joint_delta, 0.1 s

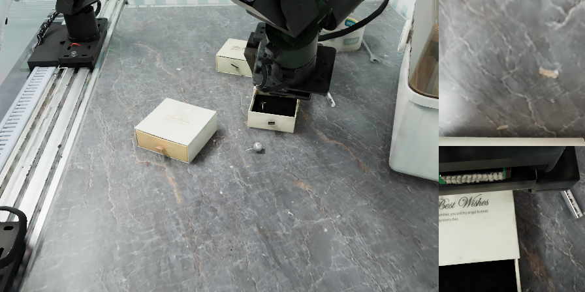R joints 31 117 78 -19 -24 -33, 389 -1 64, 22 59 -78, 94 -35 0, 10. L joints -28 133 106 -64 1 -101, 389 100 23, -2 1 -100, 96 -28 -2, 79. Camera 247 -517 388, 4 77 -64, 100 -6 -1

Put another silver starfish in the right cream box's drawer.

R503509478534467482490 L500500500500500500498
